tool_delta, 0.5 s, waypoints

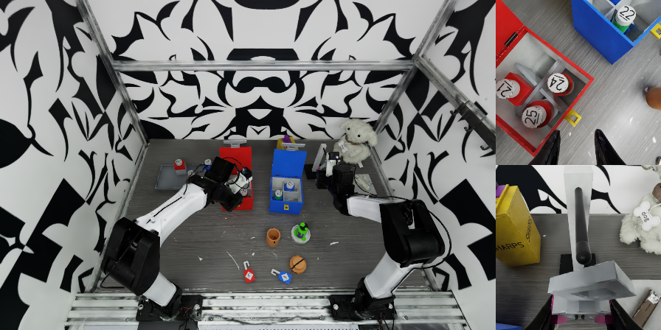R 324 784 603, -2 47 88, 100 0 3, 44. L -33 761 456, 38 86 35, 66 2 -75, 32. Camera 892, 1 78 63, 100 -1 0

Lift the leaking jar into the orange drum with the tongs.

R498498483498500500493 L501499500500500500499
